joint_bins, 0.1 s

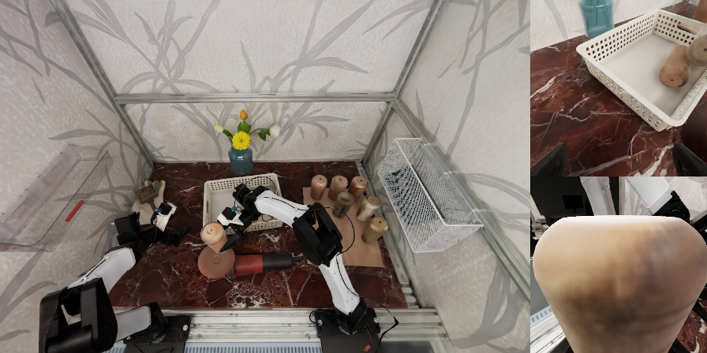R joints 41 127 100 -59 -84 -84, 212 105 198, -65 75 -9, 76 65 -1, 59. L joints 16 75 30 1 45 33, 328 273 126, 69 -55 -48, -62 -78 1, 95. Camera -91 -45 878, 64 -1 -76, -4 -100 -1

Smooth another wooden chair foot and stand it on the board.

128 130 126 130 128 127 52 128 128 128 128 128 128 254
